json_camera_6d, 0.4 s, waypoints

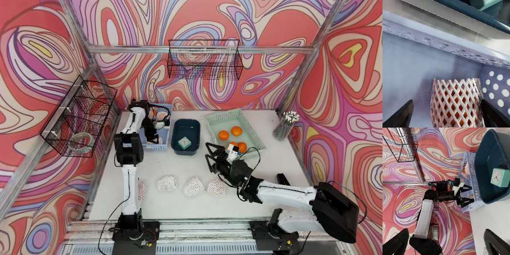R 75 106 771, -61 -58 54, 2 67 74, 90. L -210 56 1020, 26 63 73, 26 68 -68, 86. Camera 885, 0 -63 -77
{"right": {"position": [0.075, 0.106, 0.771], "rotation": [0.794, -0.465, 0.391, 0.023, 0.667, 0.745], "gripper": 0.090}, "left": {"position": [-0.210, 0.056, 1.020], "rotation": [0.931, -0.366, -0.008, 0.262, 0.681, -0.684], "gripper": 0.086}}

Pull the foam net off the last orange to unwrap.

{"right": {"position": [0.074, 0.106, 0.771], "rotation": [0.794, -0.466, 0.391, 0.025, 0.667, 0.744], "gripper": 0.091}, "left": {"position": [-0.211, 0.067, 1.036], "rotation": [0.939, -0.344, 0.017, 0.256, 0.665, -0.701], "gripper": 0.087}}
